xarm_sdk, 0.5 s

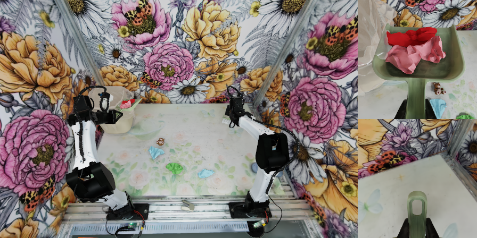R 542 -314 166, 76 -33 -56, -39 -92 1, 18. L 398 360 290, 69 -40 -60, -29 -92 28, 19. Camera -125 56 884, 64 -1 -77, -1 -100 0
right.set_servo_cartesian([542.0, -313.7, 165.9, 178.8, -55.8, -22.0])
right.set_gripper_position(159)
left.set_servo_cartesian([398.1, 360.1, 290.4, 154.5, -48.7, 2.4])
left.set_gripper_position(174)

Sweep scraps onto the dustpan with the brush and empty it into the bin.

right.set_servo_cartesian([542.0, -313.7, 165.8, 178.8, -55.7, -21.9])
right.set_gripper_position(0)
left.set_servo_cartesian([405.5, 375.7, 309.5, 160.3, -53.8, 1.0])
left.set_gripper_position(0)
